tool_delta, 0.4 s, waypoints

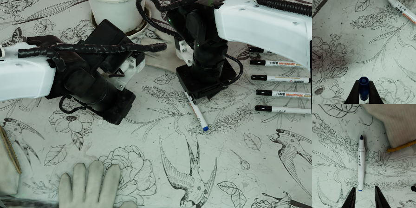R 98 645 397, 2 100 -3, 92 0 40, 29. L -74 627 358, 26 94 24, 82 -8 -57, 13. Camera 703, 0 86 51, 100 0 0

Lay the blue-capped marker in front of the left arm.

R503494514500502508499 L507502495502506498487
